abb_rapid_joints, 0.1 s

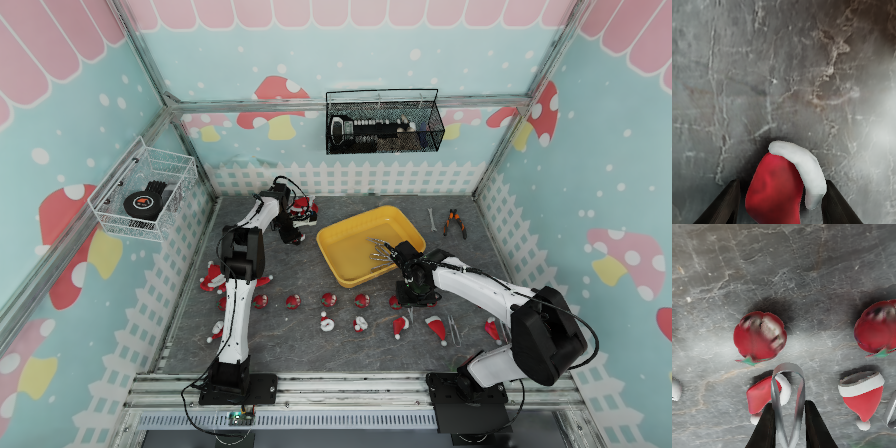R joints 32 85 54 -56 1 32, 216 -178 81, 5 -2 -100, -1 -100 2, 18. L joints -8 145 124 -61 13 62, 510 201 14, 9 -24 -97, -93 -36 0, 52. Camera -121 42 884, 63 0 -78, -1 -100 0
T_ROB_R: MoveAbsJ [32.2,85.3,54.2,-56.4,1.5,31.7], vmax, fine, tool0;
T_ROB_R: g_MoveTo 18.1;
T_ROB_L: MoveAbsJ [-7.8,145.5,124.5,-61.1,12.8,61.7], vmax, fine, tool0;
T_ROB_L: g_MoveTo 51.7;

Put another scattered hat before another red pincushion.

T_ROB_R: MoveAbsJ [31.2,78.6,42.9,-51.6,0.3,29.8], vmax, fine, tool0;
T_ROB_R: g_MoveTo 13.5;
T_ROB_L: MoveAbsJ [-8.0,145.2,123.3,-60.3,12.8,61.7], vmax, fine, tool0;
T_ROB_L: g_MoveTo 43.0;
